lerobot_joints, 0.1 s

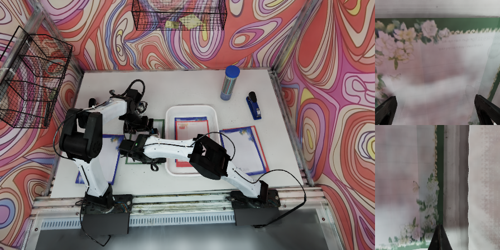R joints 71 137 111 -69 19 72, 197 98 27, 29 -17 -94, -3 -99 17, 0. L joints -15 111 70 -47 11 -11, 329 181 24, -1 -20 -98, -7 -98 20, 90. Camera -128 -10 900, 49 -3 -87, -3 -100 1
{"right_j1.pos": 70.8, "right_j2.pos": 137.2, "right_j3.pos": 111.5, "right_j4.pos": -68.7, "right_j5.pos": 18.8, "right_j6.pos": 71.7, "right_grip.pos": 0, "left_j1.pos": -15.3, "left_j2.pos": 111.2, "left_j3.pos": 70.4, "left_j4.pos": -46.8, "left_j5.pos": 11.0, "left_j6.pos": -11.0, "left_grip.pos": 99}

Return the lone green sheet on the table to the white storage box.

{"right_j1.pos": 70.8, "right_j2.pos": 137.4, "right_j3.pos": 108.7, "right_j4.pos": -62.5, "right_j5.pos": 18.8, "right_j6.pos": 71.1, "right_grip.pos": 0, "left_j1.pos": -15.3, "left_j2.pos": 111.5, "left_j3.pos": 69.6, "left_j4.pos": -46.7, "left_j5.pos": 10.3, "left_j6.pos": -11.2, "left_grip.pos": 100}
